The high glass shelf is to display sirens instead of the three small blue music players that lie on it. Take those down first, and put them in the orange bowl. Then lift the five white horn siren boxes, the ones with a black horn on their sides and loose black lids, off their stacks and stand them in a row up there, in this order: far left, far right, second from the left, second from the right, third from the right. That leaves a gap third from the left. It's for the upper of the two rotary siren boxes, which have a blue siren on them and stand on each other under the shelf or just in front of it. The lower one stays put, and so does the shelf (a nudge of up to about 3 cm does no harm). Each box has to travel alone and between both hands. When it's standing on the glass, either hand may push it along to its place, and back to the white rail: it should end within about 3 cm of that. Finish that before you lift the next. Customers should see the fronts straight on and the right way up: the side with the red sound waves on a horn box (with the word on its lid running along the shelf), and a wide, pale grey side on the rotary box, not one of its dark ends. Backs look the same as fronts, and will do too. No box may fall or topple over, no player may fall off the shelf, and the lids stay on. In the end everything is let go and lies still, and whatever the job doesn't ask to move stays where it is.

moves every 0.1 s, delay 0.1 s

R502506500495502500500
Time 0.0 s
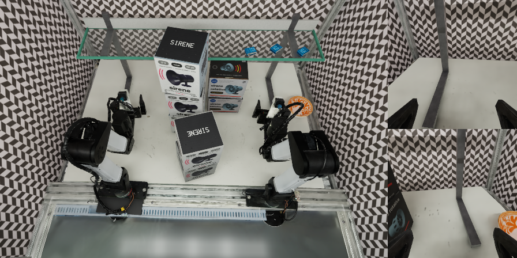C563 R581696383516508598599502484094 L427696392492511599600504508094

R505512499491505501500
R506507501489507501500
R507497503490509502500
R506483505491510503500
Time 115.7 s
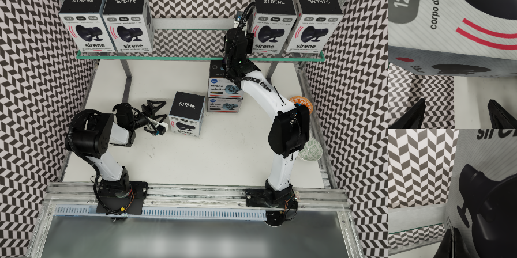C563 R546639429536505593593487465000 L467707379579520558494597475076

R505491494503500501500 L502504491
R506491494503501501500 L502506490
R506491494503501501500 L502507490
R506490495503501501500 L502507490
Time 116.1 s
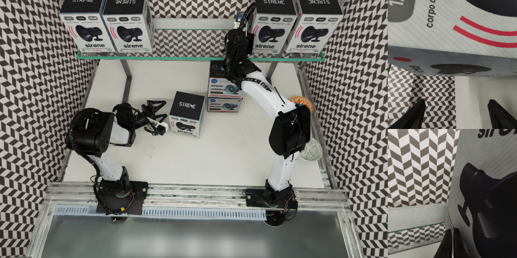C563 R546639428535504593593488465000 L467706379579519558494597477076

R504492496 L501507491
R504494498 L501504494
R503498499 L501502497
R502501500
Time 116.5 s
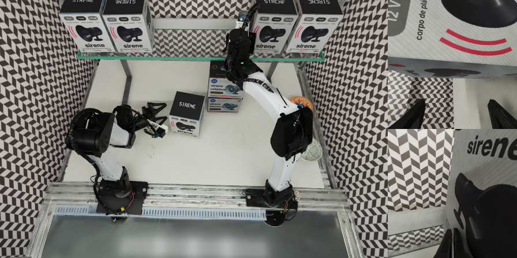C563 R547636427535502594593489465000 L467708377580520557493597476076

R502501500
R502501500
R501502500
R501501500
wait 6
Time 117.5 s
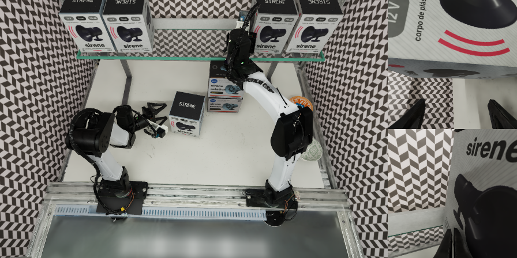C563 R547636427536502593593489465000 L467708377580521557492597475076

hold
R494499494499499497500
R488497487499498495500
R479492472500492490500
R473485459501488486500
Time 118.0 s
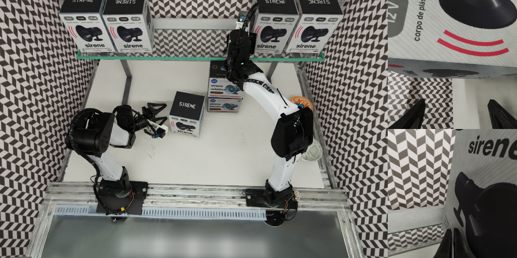C563 R547637425536503593592484465000 L467708377580521557492597475076

R465483449503481482500
R461483445505477479500
R460499444505474475500
R457514444505471472500 L501500500
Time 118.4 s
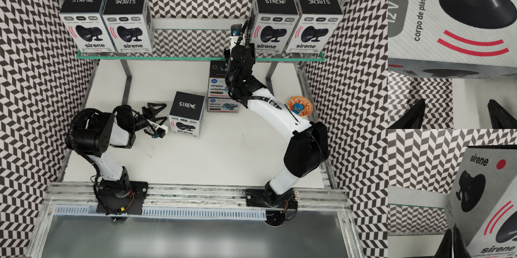C563 R541635406522497598591465478000 L467708377580521557492597475076

R455530447505470470500
R455537449506469469500 L501500499
R456542453508469469500 L501499500
R457546454509468469500
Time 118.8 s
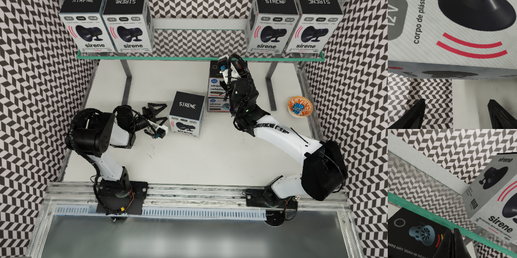C563 R533651390496497600578438501000 L467708377580521556492596475076

R457549455509468470500 L501499501
R458551455510468470500 L500498502
R459552457509468471500 L500498501
R461555459509469471500 L501498501
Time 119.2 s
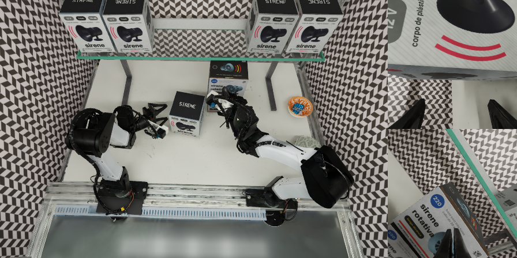C563 R526670379473502596555418517000 L468708377580521556492596475076

R462557467507470473500 L501498501
R463563473504472473500 L501498501
R467557481502476477500 L501498501
R470549486502479480500 L501498501
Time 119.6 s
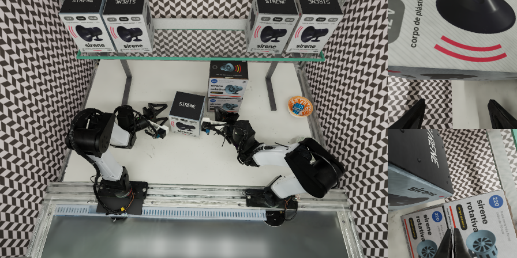C563 R519694371453515587519406527000 L468708377580521557492596475076

R474536489502482486500 L501498500
R478529491501485490500 L501498501
R482515492501488495500
R485507493501491499500
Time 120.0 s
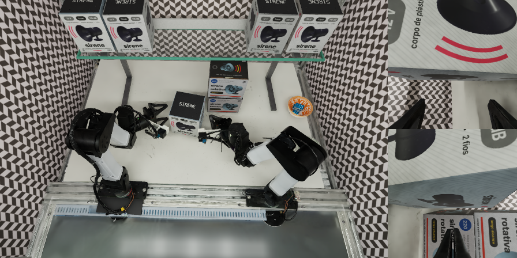C563 R515704370448524582502404529000 L468708377580521557492596475076

R486501493501492501500
R487502494500493501500
R488503494499493501500
R488504493499493501500
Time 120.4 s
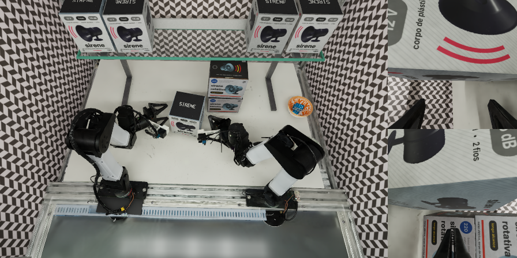C563 R514704369446522581501404528000 L468708377580521557493597475076

R490503495499495501500
R493501496499496501500
R495499498
R496498499
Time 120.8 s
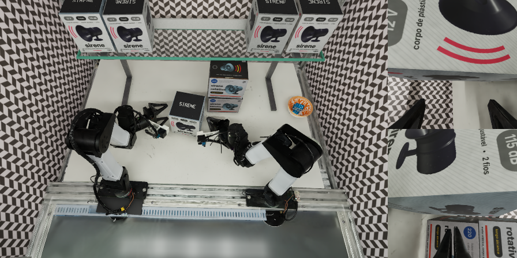C563 R513705368442523578500404529000 L468708377580521557493597475076

R498498500
hold
hold
hold
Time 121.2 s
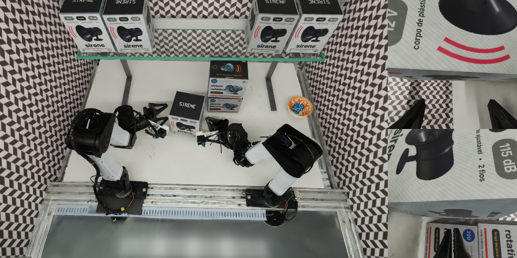C563 R512705368442523578501404529000 L468708377580521557493597475076

R495501502 L506500499500499499500
R489501503500502500500 L511499499500498499500
R487502504 L513500498
R490504504 L510503498
R493503504499502500500 L508504497499499500500
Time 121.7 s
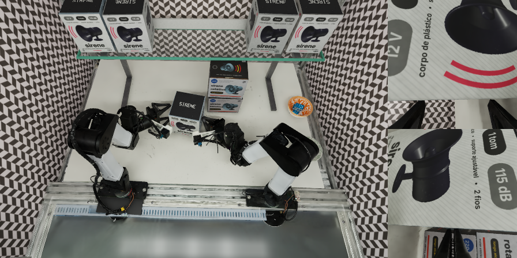C563 R507704368440522577501404528000 L473706376580519557493597477076

R492501503499500500500 L509505494498501500500
R486496498500496502500 L513505488498506499500
R478490493502492504500 L520504480497511498500
R472484490503489506500 L524504474497516498500
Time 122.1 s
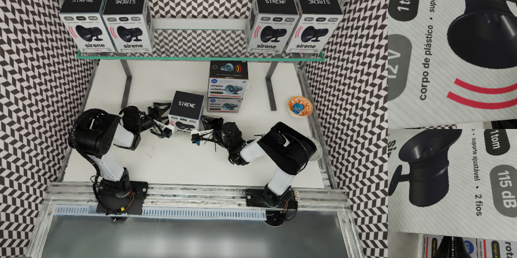C563 R506704370442522578502404528000 L474706377579519559493597478076

R466478487504486507500 L529504468496519497500
R466471487505485508500 L529498468496520497500
R467463487506485508500 L529493469496520497500
R468455486507485508500 L528485468496520497500
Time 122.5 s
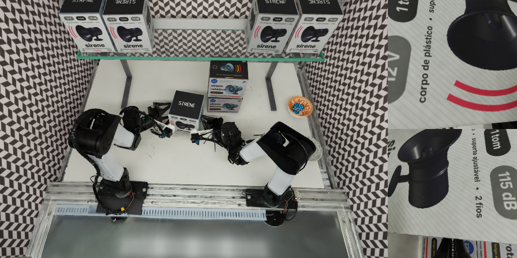C563 R506704370442522579502404528000 L473706377578519560493597477076

R470447486508486508500 L529477467496521497500
R471441481509486509500 L530469466497521497500
R472436478509486509500 L530464467498521498500
R474432474510485509500 L531458465499521497500
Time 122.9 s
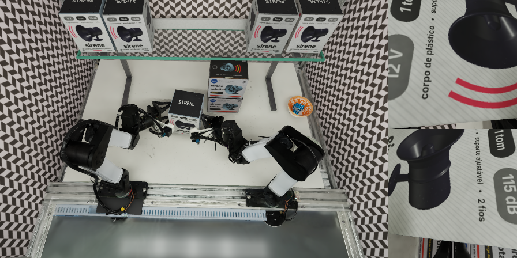C563 R507698369442522579501404528000 L474700375578522559492596474076

R475431471510484508500 L531454464499521497500
R477432471509483507500 L531452463498520497500
R478435471508482505500 L531451463497519497500
R481430474509482504500 L532442463497518496500
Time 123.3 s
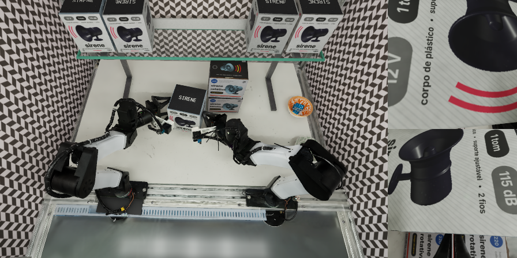C563 R508684364441518578503403524000 L475686372579522558492596475076

R483425474509481504500 L532434463498517495500
R485419476509480504500 L534425464499516494500
R487417478509479504500 L535421464500516494500
R489419479509478503500 L537421466499516494500
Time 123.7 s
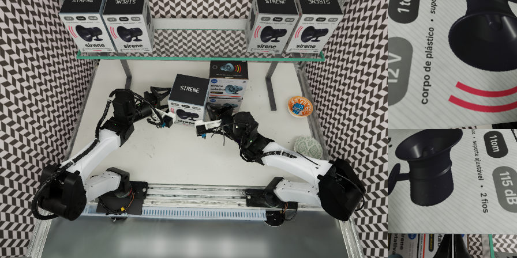C563 R511663364440510579505401517000 L478666370578520560494597476076

R489424479508477501500 L538424467498517495500
R489426481507477501500 L540427470498517495500
R489428482507477500500 L541428474498517495500
R489433484507477500500 L543434481499516496500
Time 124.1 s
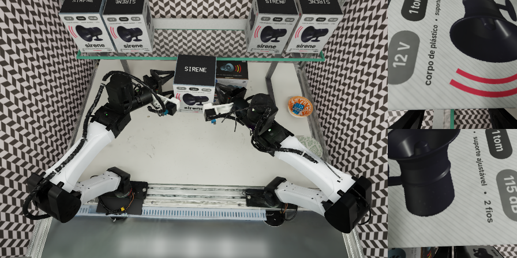C563 R517638367439502579507401508000 L484640368579515560498597478076

R487438485507477499500 L543440486499516497500
R485449489506477498500 L542450491499515498500
R483457492506477498500 L541459495498515498500
R482467496505477497500 L542469499498515499500
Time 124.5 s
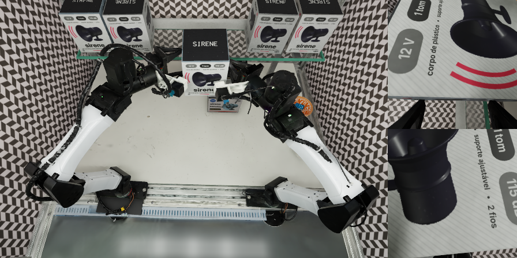C563 R524617371439495579509400500000 L491621371579512560500598479076

R481472498505477497500 L542474503498515499500
R481476503505477497500 L545478509500515499500
R481477507506477497500 L547480514501515499500
R482482514507477497500 L550485521501515499500
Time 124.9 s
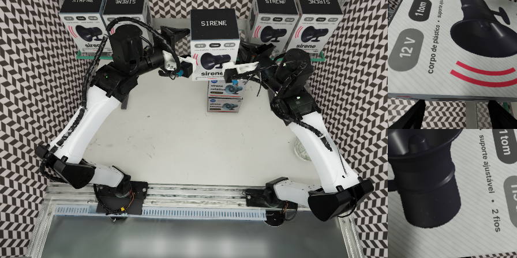C563 R530609381440494580508400498000 L497612381579513560500597478076

R481486518507477497500 L552489525502515498500
R478494517507476497500 L551496525503515498500
R474497514507476497500 L549499524504515497500
R470501505507475497500 L546503516505515496500
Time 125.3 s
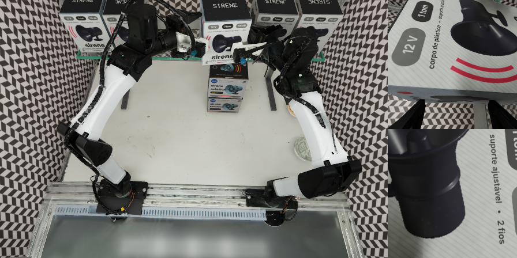C563 R538610398443495582506400498000 L505613396577516561499597476076

R468502498508474497500 L545503509507516496500
R464503488509474497500 L542505499508516495500
R462503482510474497500 L540505494509516494500
R459507475509474497500 L536510488508516494500
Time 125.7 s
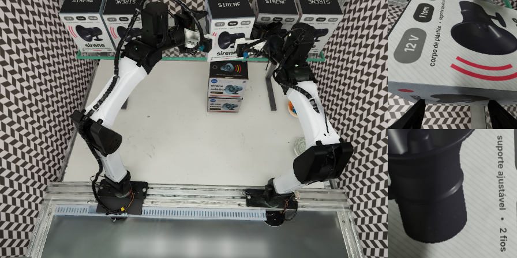C563 R542616407443496582505400499000 L508619403577516562499597475076

R457515472507474497500 L534517484507516496500
R455516471505474497500 L531518480505516497500
R454511469505474498500 L530513476504516497500
R458509472504477498500 L527512477502514498500
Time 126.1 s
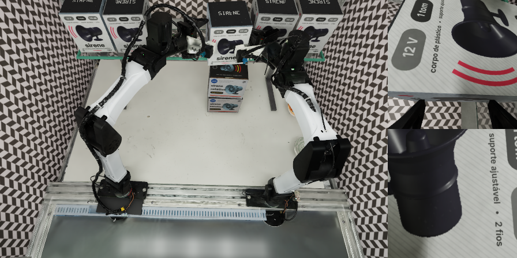C563 R542624408443498582504400500000 L509627406577516562500597476076

R463519477499479498500 L525523481498513501500
R472519482497484498500 L517522487497509502500
R482519487494488498500 L510521493495506504500
R490513490494491498500 L501514497495503503500
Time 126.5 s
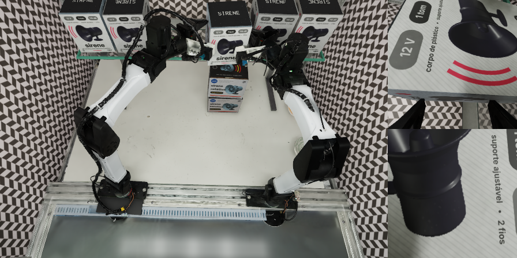C563 R542624408443495582504400496000 L509628406577514563501597478076

R499509493495493498500 L492506501496501503500
R502507489495494498500 L490503497498501502500
R505504486496495498500 L489499493
R504501488497497498500 L491497492
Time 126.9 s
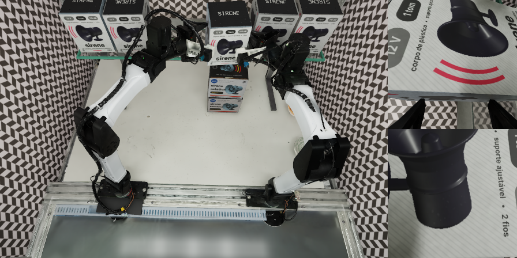C563 R542626407439498579503400500000 L508630405577517562499597474076

R502500489 L492497493
R502500491 L493498496
R502500492 L494501498
R502500493 L494502498
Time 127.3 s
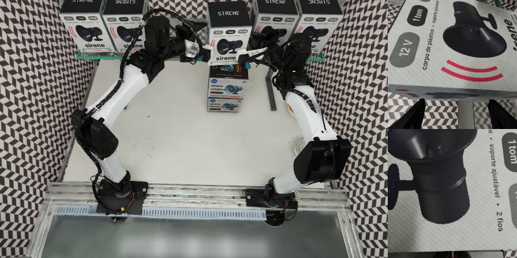C563 R542626406438499578503400501000 L508629404577517561499597475076

R502500493 L494502498
R501500494 L495501498
R501501496 L497499498
R501503499 L499499498
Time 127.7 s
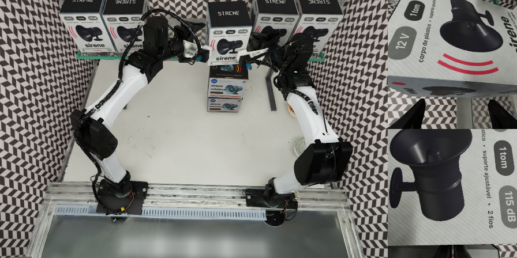C563 R543624404437499578502400500000 L506629404577517561498597474076

R501504501
R501504502
R501504502
R501504502
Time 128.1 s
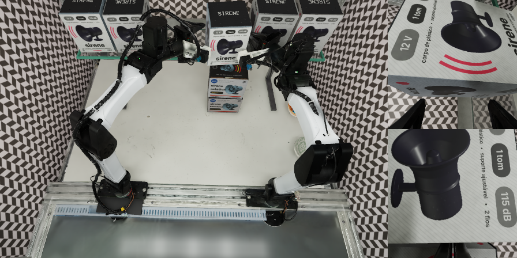C563 R543625404437499578502400501000 L506629404577517561498597475076

R501503502
R501502502
hold
hold
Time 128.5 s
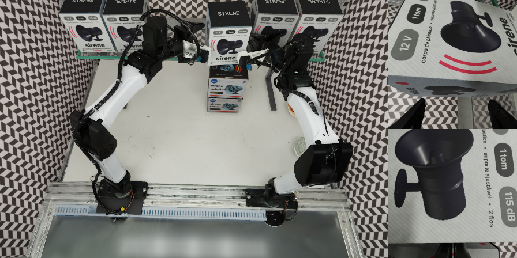C563 R543625404437500578502400501000 L506629404577517561498597475076

hold
R504500499497504506500 L499499500502499500500
R508500497493506512500 L498497499504499499500
R512499490489510519500 L495499497506499499500
R515491482488513524500 L493497495509499498500
R516487474488516529500 L492499493510499498482
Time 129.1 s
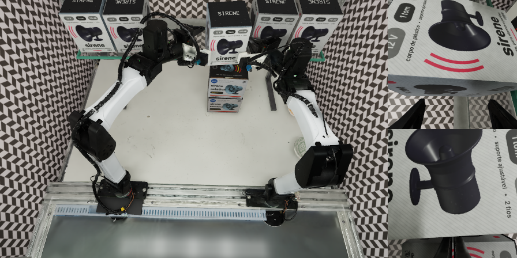C563 R545630402442503582514402513000 L505633402577518561497597475076

R517486471488518532500 L492500492511498498482
R512491473487519535500 L495502491512498498490
R508494476486520537500 L497503492513498497500
R503499482486520538500 L500503493514499497500
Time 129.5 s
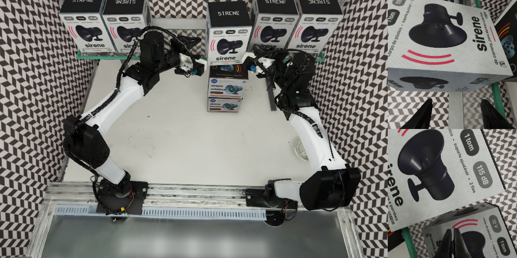C563 R548628392456499590544413520000 L502639399577515562496598481059

R500502486486520539500 L501503494514499497500
R497506491485521539500 L503502494514499497500
R494508494485521539500 L504502493515500496500
R492510496486522539540 L505503493515500496500
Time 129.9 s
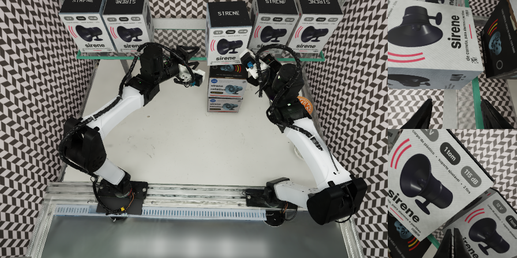C563 R542629387470499595574437523000 L502646397577510563497599488059

R491511497486523539540 L504504493515500496500
R487514500486522538540 L504505493515500496500
R483515502487522537540 L504506493514500496500
R482508503490521534540 L504507494513500496500
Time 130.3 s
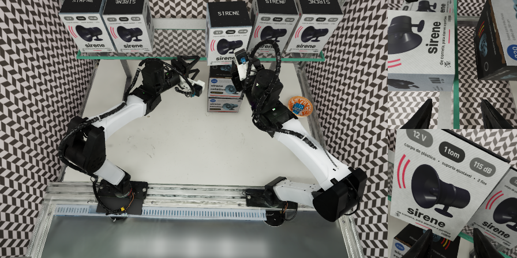C563 R534636386485507599593468517064 L502654394578504563497600496059

R482501501493519531523 L504509495512500497500
R485497501495516527507 L505507497511499497500
R486496501497513522500 L505507498510499497500
R489495506498509517500 L506507502510499497500
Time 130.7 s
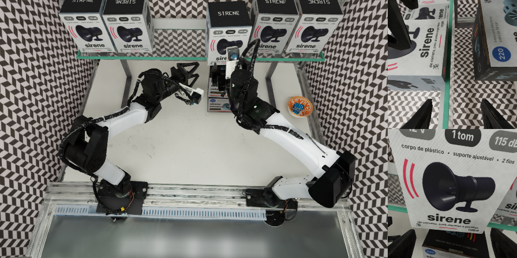C563 R526638386495513599600493506087 L502657392578497562499600506059

R490494511499506512500 L506509504511499496500
R495494522500504508500 L507516510512499497500
R497493531501503505500 L507523514512498497500
R499494538501502503500 L508531521512498498500
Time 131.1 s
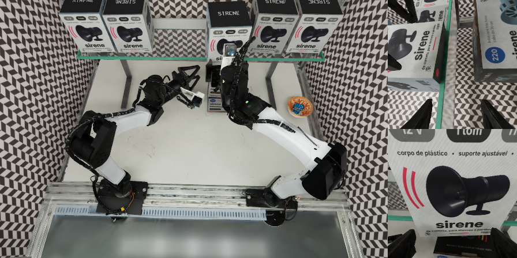C563 R524639391499514599600500501087 L504662394578490562501599514059

R498493542502501503500 L507534526512497498500
R497492541502501503500 L507535530511497498500
R496491540503500503500 L505531533511497497500
R495490531503500503500 L504517530511497496500
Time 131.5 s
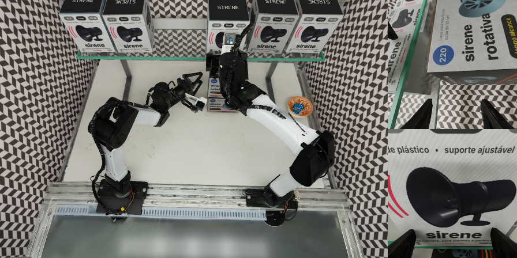C563 R525640404502516599600500498087 L506679402577489563499598518059

R496489523503500502500 L503510524510498496500
R495488514504499502500 L502501513508499497500
R496489508503499502500 L502497507506500497500
R496491505503499502500 L502496504504500498500
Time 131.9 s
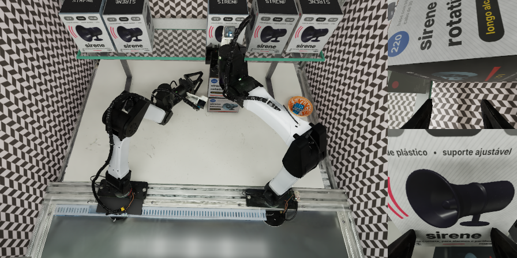C563 R525639408502515599600501498087 L507682407576484563500597523059

R496491505503499502500 L502498504503500499500
R496491505503499502500 L502501505
R497491505503500502500 L502501505
R497492504503500502500 L502502505
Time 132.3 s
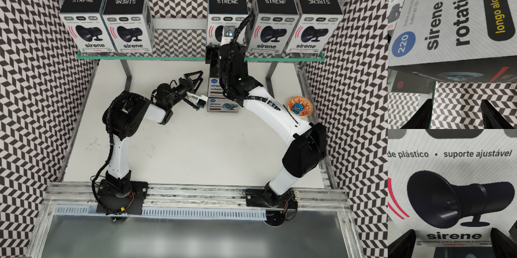C563 R524639409501515599600502498087 L507681407576482563502596526059

R498493503 L501504503
R499495502 L500503502
R500496501
R500498500
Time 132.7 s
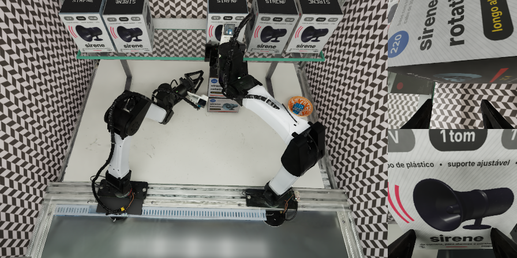C563 R524637410501513599600503499087 L507682408576482563502596526059

hold
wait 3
R500500492500499499500
R499500485
R498501479500495495500
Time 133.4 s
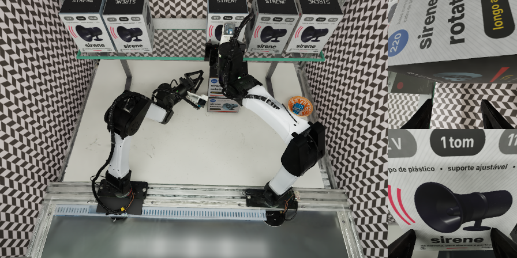C563 R524637410501512599600503499087 L507682408576481563502596527059

R500501474500492492500
R504499471502487487500
R508498471503483484500
R517505470504479478500 L501500500
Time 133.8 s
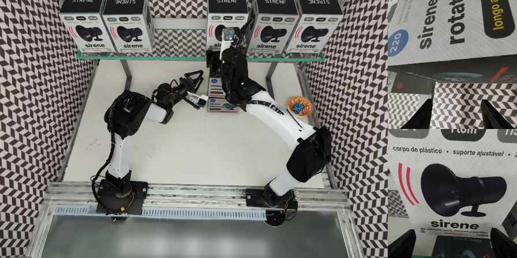C563 R525639403493513599599492508087 L507682408576481563502596527059

R524510470505476474500
R529518469507474471470
R527520468508472469470 L502501499
R523524469509471468484 L502501499
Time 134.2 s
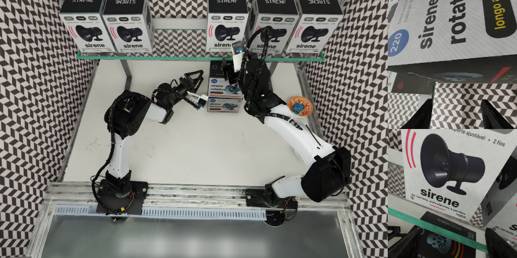C563 R538644396478514597591467525059 L507681408576481563502596527059

R521527469510471468500 L502501499
R520530472511471468500 L502501499
R520533474511472468500
R518532481512473469500
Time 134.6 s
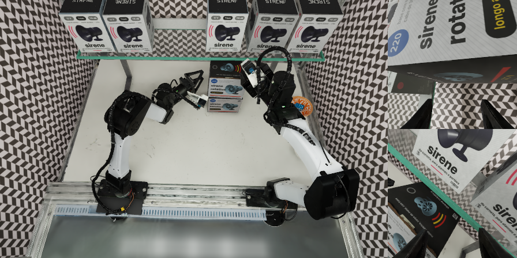C563 R550653390463517592569439539058 L507681408576481563502596527059

R515533485513474470500
R509534495513475471500 L501501501
R505539504513476472500
R499544514510477475500 L502501500
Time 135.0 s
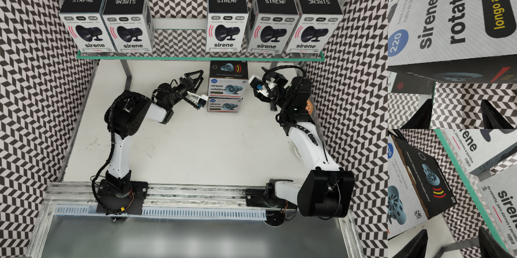C563 R559662390452519586541418541058 L507681408576481563502596527059

R497545519509478478500
R492538519508481482500
R490526520509483485500
R489513514509486489500
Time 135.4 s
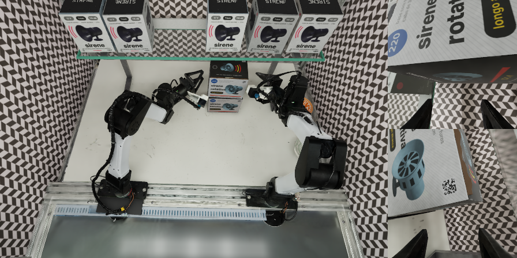C563 R559677398442526577517411543058 L507682408576481563502596527059

R490509511507489492500
R492506503503493496500
R493504499501495498500
R494502496500496500500
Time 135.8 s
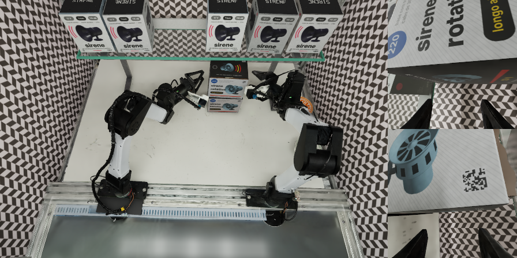C563 R558679402439526575507408538058 L508682408576482563502596527059

R494502496499497500500
R495503496498497501500
R495503496497498501500
R496503496497498501500
